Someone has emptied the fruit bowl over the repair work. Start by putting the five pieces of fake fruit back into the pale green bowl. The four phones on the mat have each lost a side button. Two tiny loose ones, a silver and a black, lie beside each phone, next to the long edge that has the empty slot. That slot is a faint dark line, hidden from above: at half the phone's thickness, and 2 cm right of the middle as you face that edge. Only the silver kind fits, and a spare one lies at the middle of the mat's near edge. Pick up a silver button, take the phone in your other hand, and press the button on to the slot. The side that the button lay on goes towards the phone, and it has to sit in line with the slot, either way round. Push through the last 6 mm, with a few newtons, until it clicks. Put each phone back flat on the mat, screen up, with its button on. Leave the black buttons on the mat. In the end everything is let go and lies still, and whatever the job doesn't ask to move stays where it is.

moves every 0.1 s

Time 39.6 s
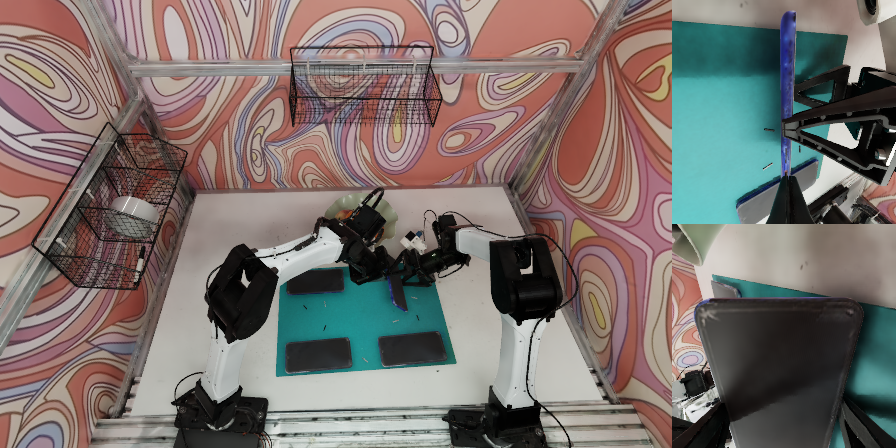C552 R540717368420559493559580503076 L532703360553585502584447508001

R497496500499500504490 L501496500
R497497500500500504490 L500496500
R497497500 L499497501
R498497500 L499497501
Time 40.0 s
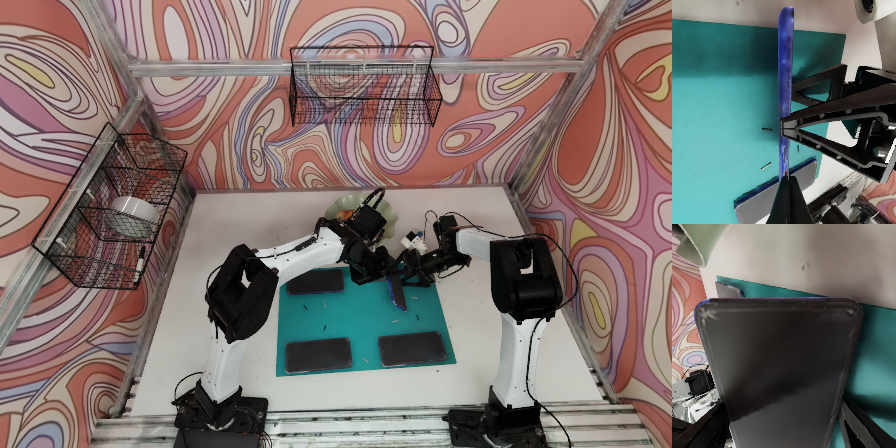C552 R539717368418557493557582503076 L532702360553585502584447508001

R498497499 L499497501
R498497499 L499497501
R499497499 L499497501
R499498500 L499497501
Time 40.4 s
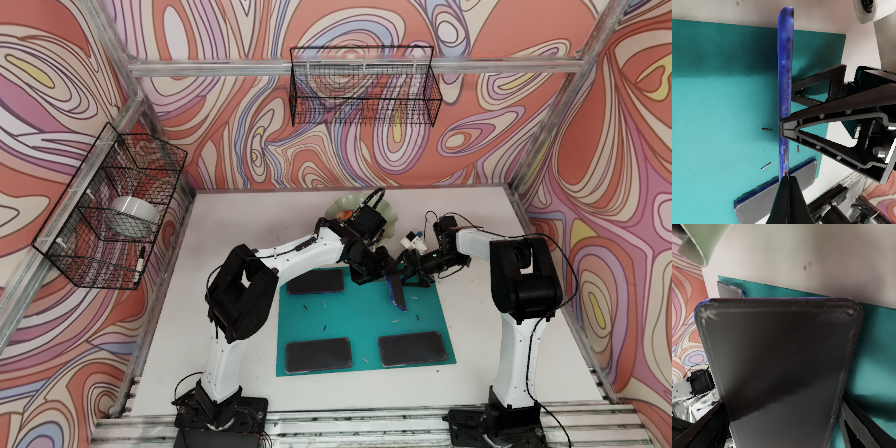C552 R539717368418557493557582502076 L532702360553585502584447508001

R499498500 L499497501
R499498500 L499497501
R500498500 L499497501
R500498500 L499497501
R500498500
hold
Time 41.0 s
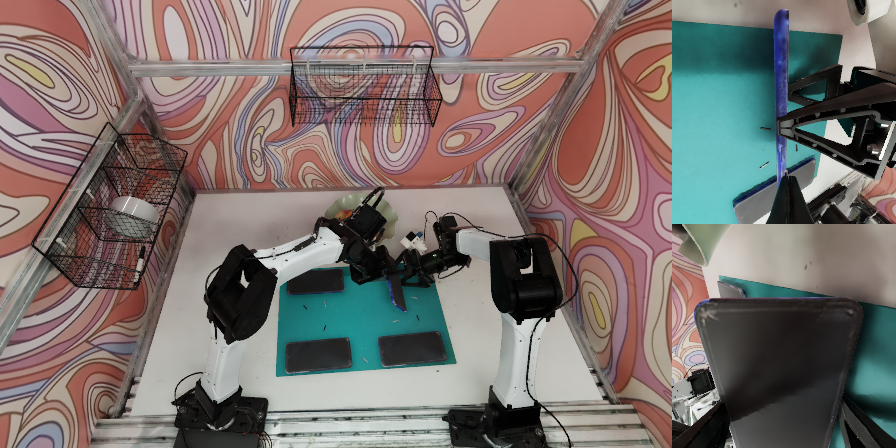C552 R539717368418556493556583502076 L532702360554584503584446508001

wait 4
L500503499
L500505499
L501508499
L501510499
L502511499
L501512498
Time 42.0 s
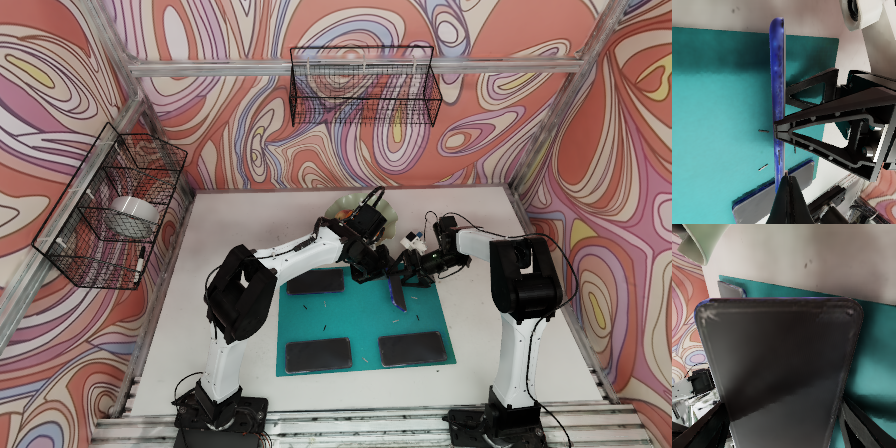C552 R539717368418556493556583502076 L533701361554584504583445507001

L501513497
L500513496
L499514496
L499514496
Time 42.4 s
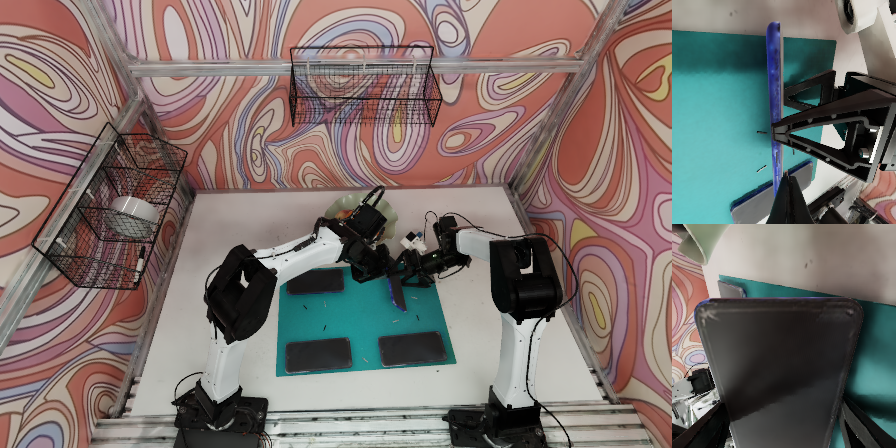C552 R539717368418556493556583502076 L533701361555584505583445507001

L499514495
L499513496
L500510497
L500507499
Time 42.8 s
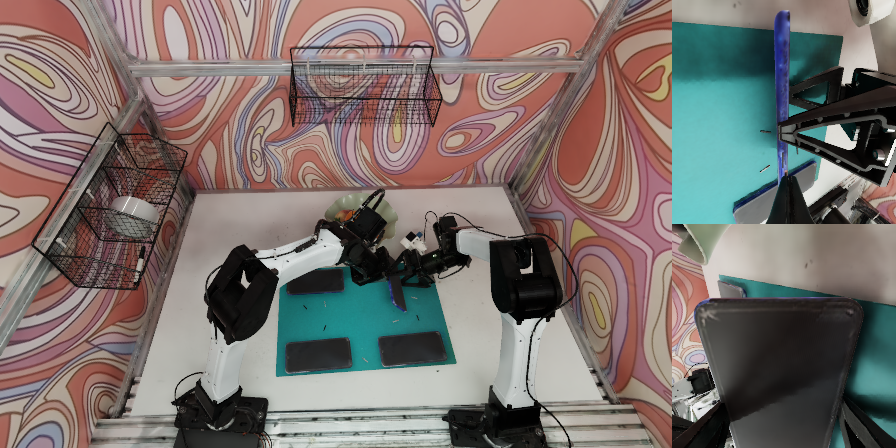C552 R539717368418556493556583502076 L533703360554584504584446508001

L500506500
L500506499
L499506499
L499505499
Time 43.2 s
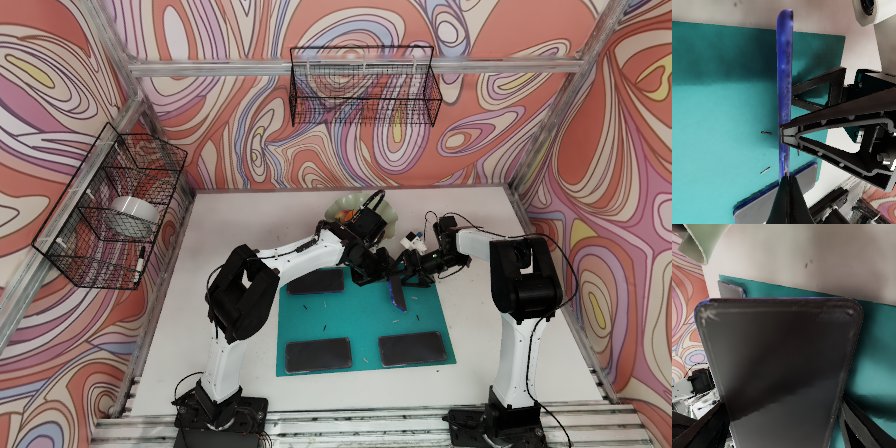C552 R539717368418556493556583502076 L533704360554584504584446508001

L500503499
L500501500
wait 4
L501501500
L502502499
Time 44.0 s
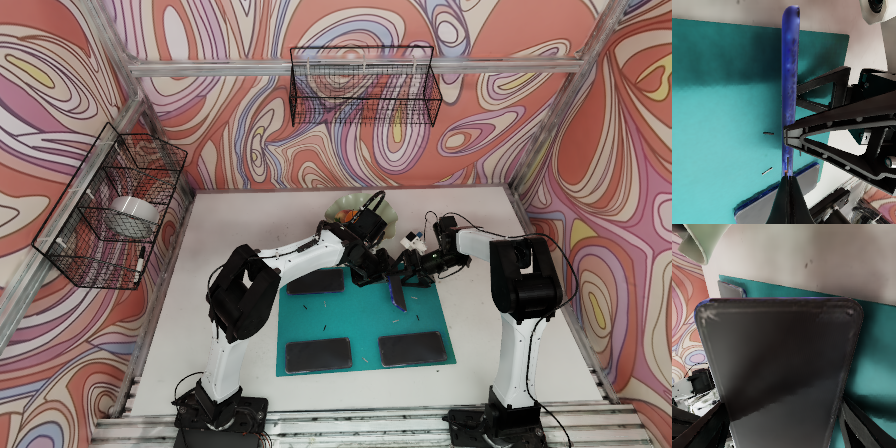C552 R539717368418556493556583502076 L533705360554584503584446508001

L503504499
L504505499
L504506499
L504508499
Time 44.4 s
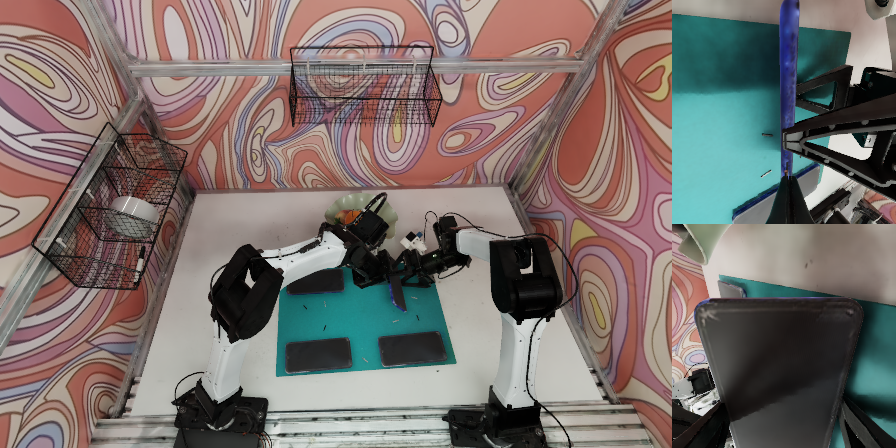C552 R539717368418556493556583502076 L534706360554584503584446508001

L504509499
L503517496498501502499
L503524492497502503499
L502533488495502505500
